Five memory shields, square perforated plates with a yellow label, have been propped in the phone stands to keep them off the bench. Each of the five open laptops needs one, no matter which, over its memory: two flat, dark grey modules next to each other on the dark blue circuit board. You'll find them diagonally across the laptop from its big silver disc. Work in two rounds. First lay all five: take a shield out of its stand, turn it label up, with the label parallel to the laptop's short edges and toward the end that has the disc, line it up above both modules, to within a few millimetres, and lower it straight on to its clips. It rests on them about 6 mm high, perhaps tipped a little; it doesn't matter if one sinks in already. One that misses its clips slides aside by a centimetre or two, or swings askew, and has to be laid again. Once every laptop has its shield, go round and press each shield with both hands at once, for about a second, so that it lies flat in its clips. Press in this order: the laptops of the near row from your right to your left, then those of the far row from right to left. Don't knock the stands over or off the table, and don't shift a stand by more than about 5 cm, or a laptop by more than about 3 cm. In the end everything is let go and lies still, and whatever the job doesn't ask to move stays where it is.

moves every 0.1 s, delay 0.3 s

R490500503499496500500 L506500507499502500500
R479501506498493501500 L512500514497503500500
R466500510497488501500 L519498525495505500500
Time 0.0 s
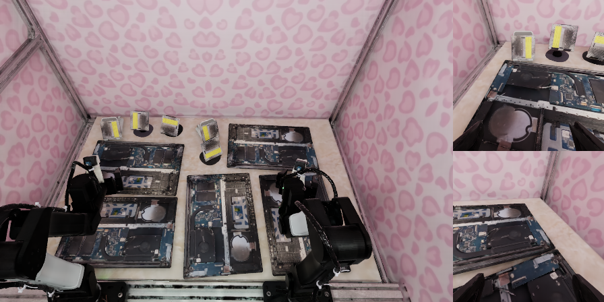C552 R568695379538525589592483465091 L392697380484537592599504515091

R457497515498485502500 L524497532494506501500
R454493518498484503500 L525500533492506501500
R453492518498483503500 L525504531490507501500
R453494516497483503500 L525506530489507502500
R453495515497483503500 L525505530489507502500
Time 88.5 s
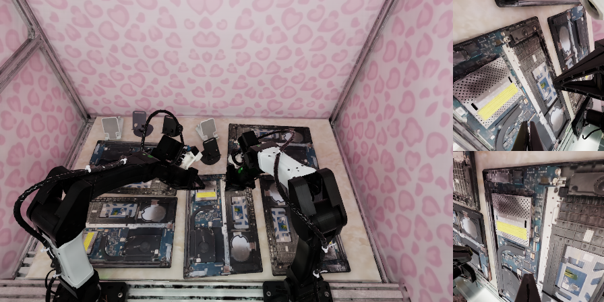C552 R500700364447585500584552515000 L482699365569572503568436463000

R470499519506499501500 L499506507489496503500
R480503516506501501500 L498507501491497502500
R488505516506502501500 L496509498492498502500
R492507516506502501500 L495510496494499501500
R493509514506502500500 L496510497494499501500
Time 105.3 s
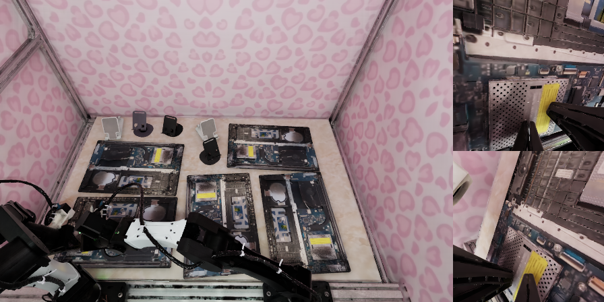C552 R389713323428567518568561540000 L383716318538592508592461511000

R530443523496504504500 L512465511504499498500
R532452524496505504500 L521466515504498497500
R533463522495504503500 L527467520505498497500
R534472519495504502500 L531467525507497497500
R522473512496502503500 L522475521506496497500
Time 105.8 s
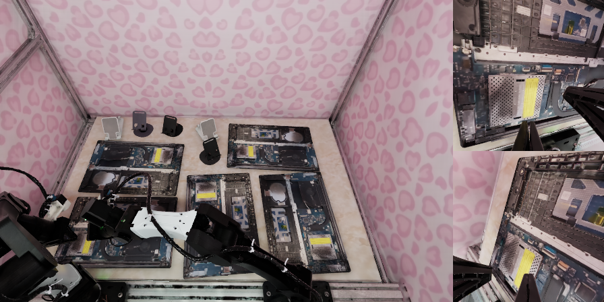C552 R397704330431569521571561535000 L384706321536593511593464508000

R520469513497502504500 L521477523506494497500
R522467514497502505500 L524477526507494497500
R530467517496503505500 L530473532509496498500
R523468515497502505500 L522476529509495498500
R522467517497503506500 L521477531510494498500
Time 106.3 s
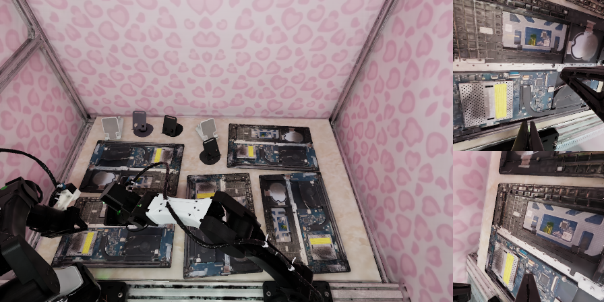C552 R410702338435572522575560526000 L396697326537592513593462504000

R523470515497503505500 L523478534510494498500
R530473516496503504500 L529475538512496498500
R523474512497502504500 L521477535512495498500
R525473515497502504500 L520477537512493498500
R527475514496502504500 L524477539513494499500
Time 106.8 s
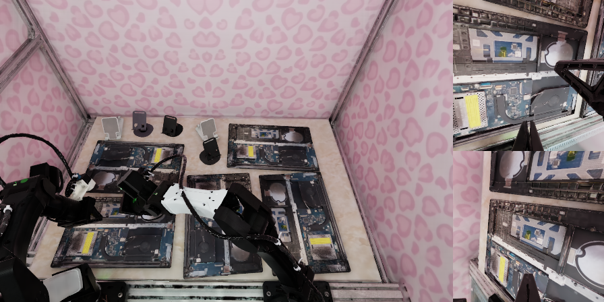C552 R421698346436573524577561519000 L407692332538591516592462501000

R532477515495503503500 L531474543514496499500
R526478512496502503500 L521477539513495500500
R526479512496502502500 L519479541513493500500
R529482511496502501500 L522480543513493500500
R535484513495502501500 L530479546514495500500
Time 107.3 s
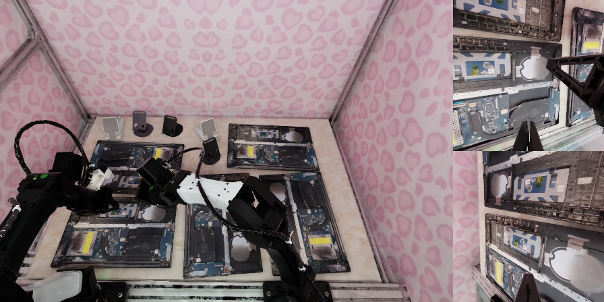C552 R432695355437573526577563511000 L419687339539589522592461497000

R529484509496501501500 L523479542514495499500
R530484511496501501500 L523478544515495499500
R530484510496501501500 L527478546516495498500
R534486511495501501500 L535477549517496498500
R527486506496500501500 L528477544515496498500
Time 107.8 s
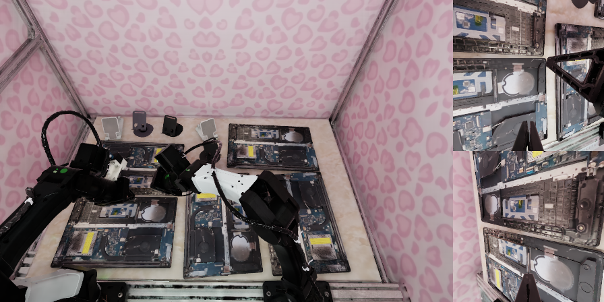C552 R443694364439574528577564502000 L429685347537589527593462496000

R529486508496501501500 L527477545516495497500
R530487508496500500500 L530476547517495497500
R534487511495501500500 L537477550517496497500
R528487507496500501500 L531477543516497497500
R529487508496500501500 L531477545517496496500
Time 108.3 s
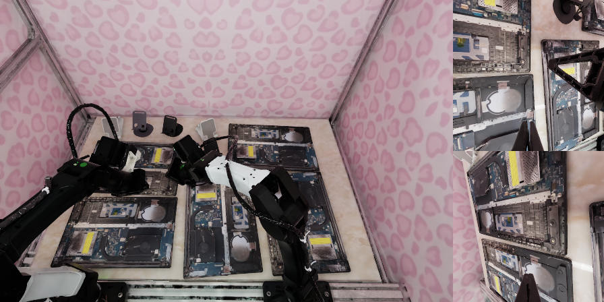C552 R455693372441575529577563493000 L440684357535587534593465494000

R529487507496500501500 L533477545517496496500
R533488510495500501500 L539477550518496496500
R526487506496500501500 L534478543516497495500
R526487507497500501500 L533478544517497495500
R526486508497500502500 L535477545517497494500
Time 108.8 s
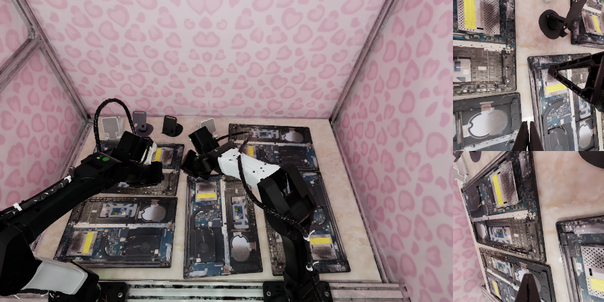C552 R466694379443577529577562486000 L451684365535585539594466490000

R529485512496500502500 L542477550518497494500
R523485509497500502500 L536478542516497494500
R524485512497500502500 L535479541516497494500
R523489512496500502500 L536479543517497494500
R527492514495500501500 L543480548518497494500
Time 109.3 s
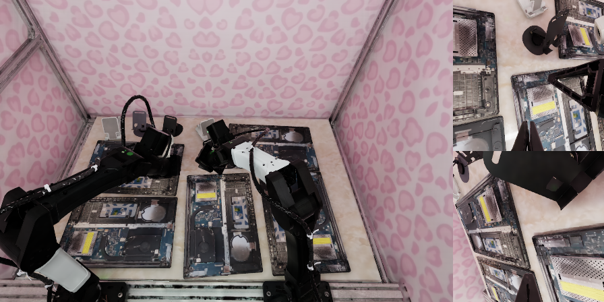C552 R481695388446579530576560477000 L464686375535582546594468486000

R521495510495500501500 L536480541516498494500
R523502510494500500500 L535481540516497494500
R524504509493500500500 L536480542517497494500
R528504513493501501500 L543481547518497493500
R522501509494500501500 L537481539516498493500
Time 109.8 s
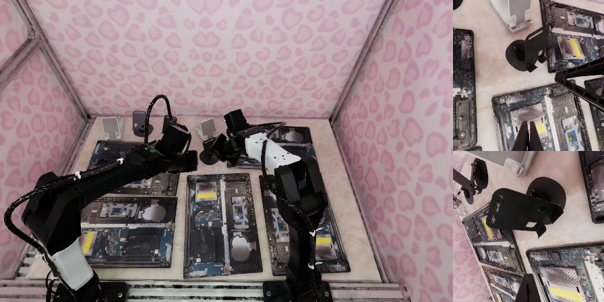C552 R491692395448579532574561472000 L474688383534579551594470483000

R523501510494500501500 L536483538516498493500
R523502510493500502500 L537482540516498493500
R526503514493501502500 L544483545518498493500
R521503508493500502500 L537483537516498493500
R523504508493500501500 L535486535515498494500
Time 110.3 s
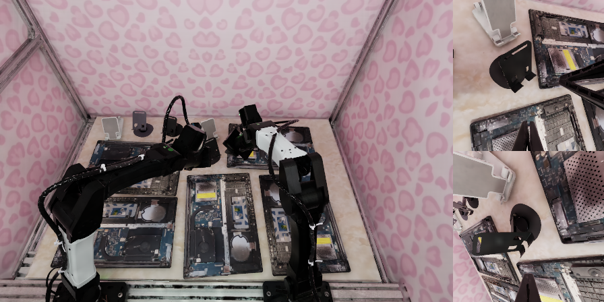C552 R503694403451581532573558464000 L486691393534574558594472481000

R522503508492500502500 L536486537516498494500
R526504512492501502500 L542486543518498494500
R521504507493500502500 L534486535516499494500
R520505503493500502500 L534490533515499495500
R517505502493500502500 L534489535515499494500
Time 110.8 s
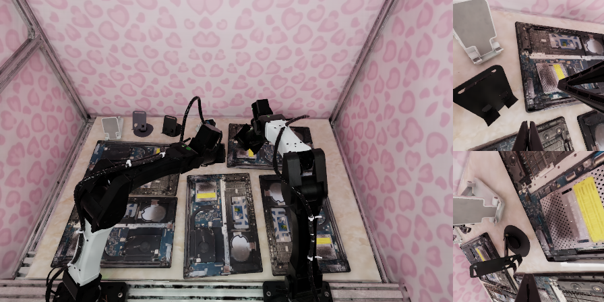C552 R514697412453583532571556458000 L499695403535569563594473478000

R518504506493500503500 L540490540517499494500
R512503503493499503500 L532490531515499494500
R508505497494499503500 L529495527513499495500
R500505491494498503500 L525494525513499495500
R496505490495497503500 L526491527514499494500
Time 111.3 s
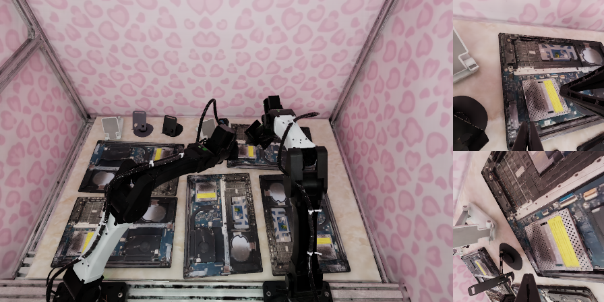C552 R524699419456584532569554452000 L510701412535564568594475475000

R496506490495497503500 L521492523512498494500
R495510490495497503500 L517492518511498494500
R494514490495496503500 L513489515510498494500
R494517490495496503500 L511487514510499493500
R494518491495497503500 L511486514511499493500
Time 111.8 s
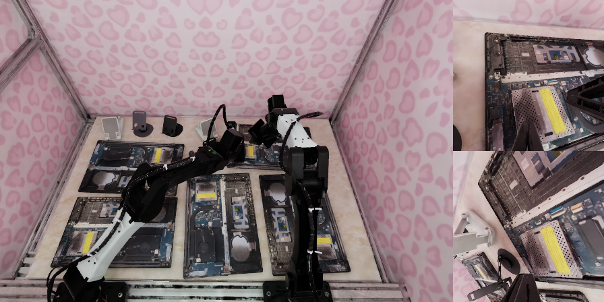C552 R526700419456584531568554451000 L516708416535562570594477474000

R494517491496497503500 L511488514510499493500
R494515492496497503500 L509492513509499494500
R495514492497497503500 L508496512509499494500
R494512493497497503500 L508495511508499494500
R494509492497497503500 L508492511508499494500
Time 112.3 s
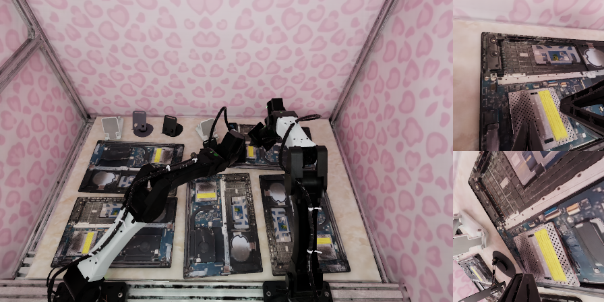C552 R526704418456585530569553450000 L516709417536561571593476474000

R494505493497497503500 L507491511508498495500
R495505493497497503500 L507490510508498495500
R495505492496497503500 L507489510508499495500
R495505491496497503500 L507488510508499494500
R495505492496497503500 L507489509507499495500
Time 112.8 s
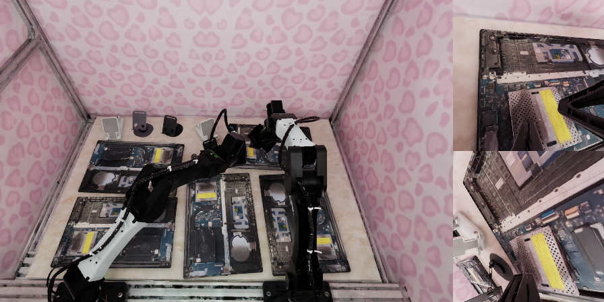C552 R526706419456585531569553451000 L517711417535561571593476474000

R496504492496498502500 L506490507506499496500
R498502494497499501500 L505491505505499497500
R499501496 L504491504503500497500
L503491503502500498500
L502493502
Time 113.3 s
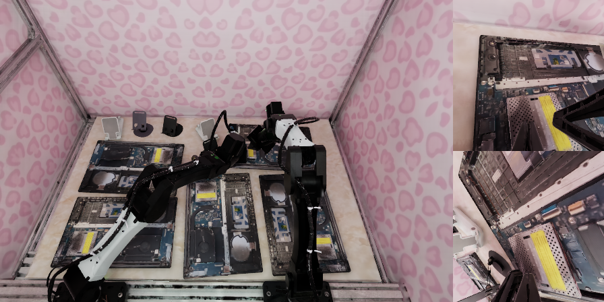C552 R525708417453584527568554451000 L518710419536556575593475474000

L501495502
L500496501
hold
hold
hold
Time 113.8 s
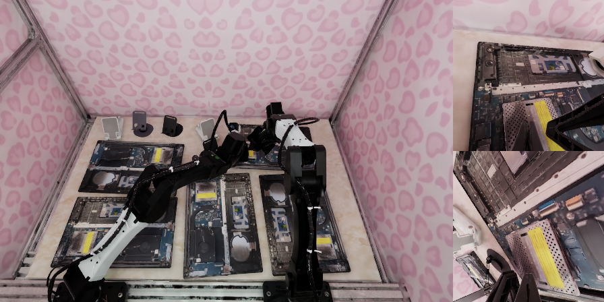C552 R525708416453584526568554450000 L519708420537553576593474473000

hold
hold
hold
hold
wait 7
R501502500 L501503500
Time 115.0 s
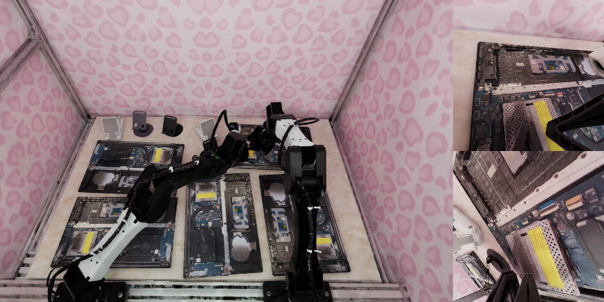C552 R525708416453584526568553450000 L519708419537554576593474473000

R501506501 L501506500
R501509501 L501510500
R501511503 L500514501
R501512503 L500517501
R501513503 L501519500
R502515502500500500500 L500522499
R503518500499500499500 L499523498499500501500
R505525497497501498500 L497530496497501502500
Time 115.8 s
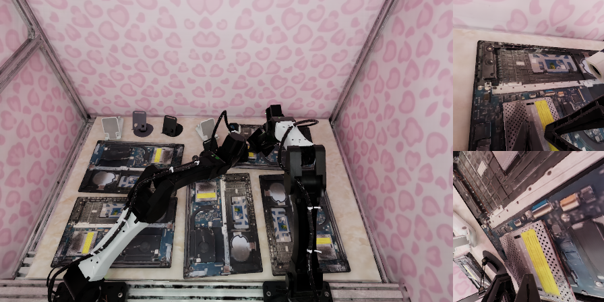C552 R525711416453584526568553450000 L519710420537554576593474473000

R506531495495501497500 L496534495496501503500
R507529495495501496500 L496531495496501503500
R508532494494501496500 L496534493495501504500
R508533492493501495500 L496536492495501504500
R509537491493501495500 L495539491494501505500
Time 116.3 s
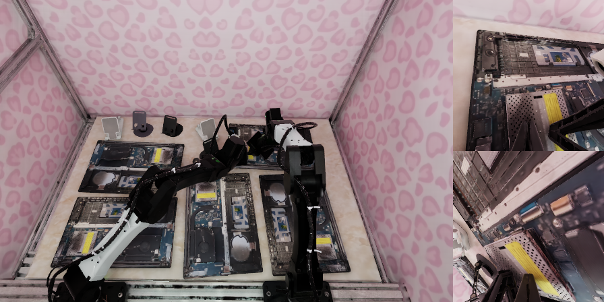C552 R525714415453585525569553450000 L518714419536556575593475473000

R509539490492501495500 L494542491494501506500
R509542489491502494500 L493545490493501506500
R509542489491502494500 L493546490493501506500
R510545488491502494500 L492548490492501507500
R511548487490502494500 L491551489491501508500
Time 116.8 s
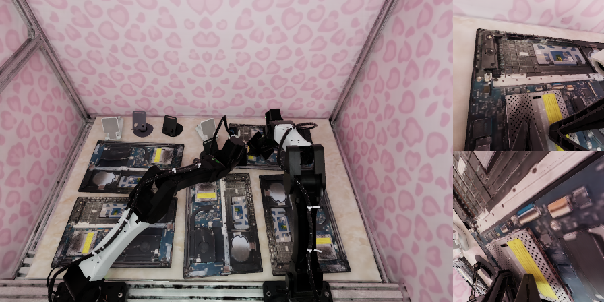C552 R525715415453585525569553450000 L518715419536555575593475473000

R511551486490502493500 L490554488491501508500
R511551486490502493500 L491554487491501508500
R511551486490502493500 L491554487490501508500
R511551486490502492500 L490554487490501509500
R511551486490502492500 L489554487490501509500
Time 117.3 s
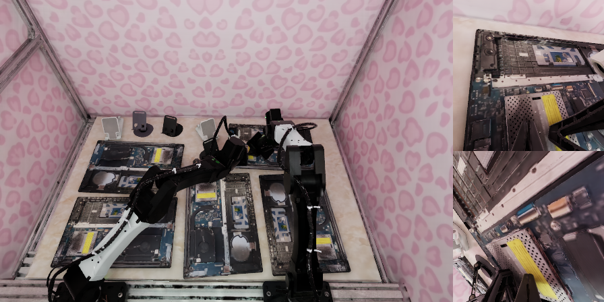C552 R525715415452584525568553450000 L518715419537554576593474473000

R512551486490502492500 L490554487490501509500
R512551486490502492500 L490554487490501509500
R512551486490502492500 L490554487490501509500
R512551486490502492500 L490554487490501509500
R512551486490502491500 L490554487490501509500
R511551486490502491500 L490554487490501509500
R512551486490502491500 L489554487490501509500
R513551486490502491500 L490554487490501509500
R510535492493502493500 L493538491493501506500
R506518497496501496500 L496521494496501504500
R504505501499501497500 L498507497498501501500
R501491506502500499500 L501493500500500499500
R501483506 L501485500
R502476505 L501477499
R504462504 L498464499
R505451501502499499500 L496451499
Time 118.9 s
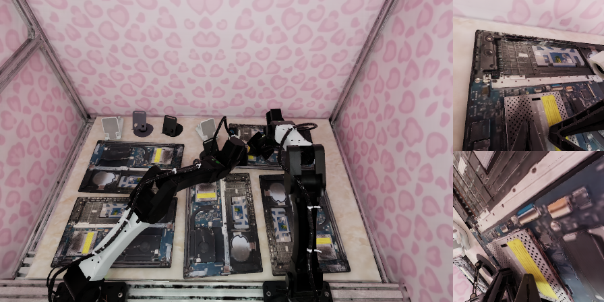C552 R525714415452584525568554450000 L518715419537554576593474473000

R509443497504498498500 L490444499501501499500
R513440492505496498500 L487438500502501498500
R516443490506496498500 L486442501503501497500
R517440490507495498500 L481451501
R515438490508494497500 L478463499500501500500
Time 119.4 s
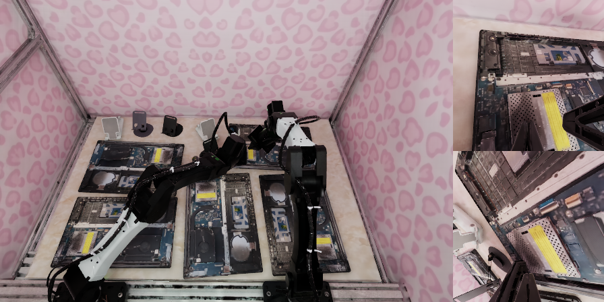C552 R525705416452584524569553450000 L517711418535558574593476474000

R511441489508494497500 L479471497
R507439487509492497500 L479469496498502500500
R505439485510491497500 L479465496
R504442486510491497500 L481463496500502499500
R500441485511490497500 L479461497500502499500
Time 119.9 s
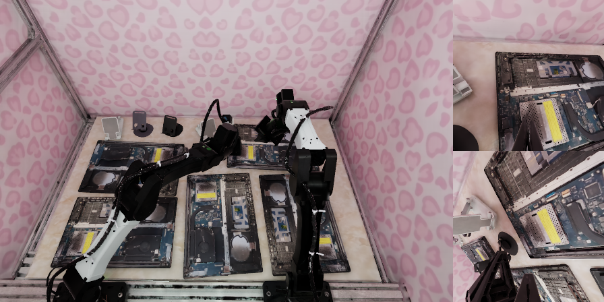C552 R530688412453584526573554458000 L509699419535558574594476474000

R495441484512489497500 L478461496500502500500
R494447484511489497500 L480466495
R485449483513488497500 L477466495499502500500
R475451483515486496500 L475465494498503501500
R476460485513488497500 L479470494498503500500
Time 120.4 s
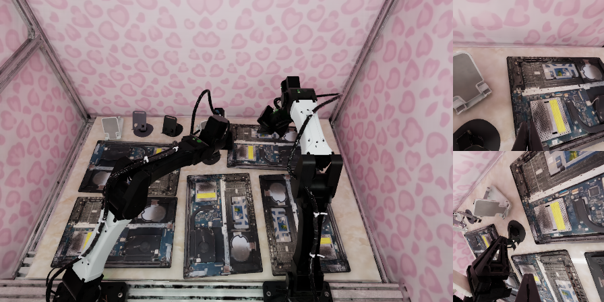C552 R530673410453583529578555470000 L503691419535560572594476474000

R470465489514488497500 L477469494498502500500
R468471493515488497500 L477469493498503500500
R471475495515490498500 L480473492498503501500
R467481498515490498500 L478472492498503501500
R464486501516491499500 L477471492
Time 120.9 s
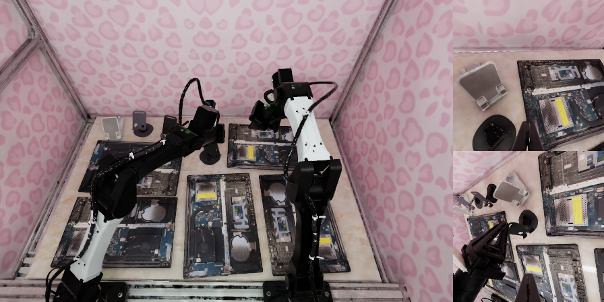C552 R520663405450581531583555489000 L494684419534563570594477474000

R465488504516492499500 L478471492499502500500
R463491506516492499500 L472467492498502500500
R462490509517493500500 L467464491497503500500
R465490509517494501500 L467465491497503501500
R467491509516495501500 L465461491496503500500
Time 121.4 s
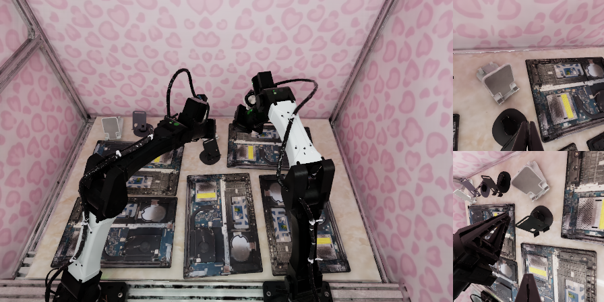C552 R506665402448580530584553504000 L486679418534566567594478474000

R469490510515496501500 L464458491496504500500
R468488512515496502500 L462457489496504500500
R475488511513497502500 L469463488497504500500
R474496511511498502500 L468467486495504500500
R473504511510498501500 L467470485494505499500
